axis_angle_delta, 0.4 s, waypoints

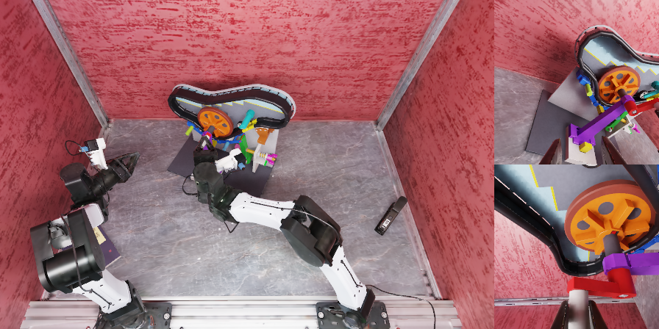R 443 124 246, 99 12 1, 1 4 -100, 16. L 419 346 202, 84 -54 -9, -36 -67 65, 35. Camera -132 21 962, 57 -3 -82, -1 -100 3

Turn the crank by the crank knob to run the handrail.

right position: 0.0 -2.5 -3.3; rotation: -0.48 0.36 -0.80 4.4; gripper: 1.2
left position: 0.0 0.0 0.0; rotation: 0.55 -0.81 -0.21 0.1; gripper: 3.4
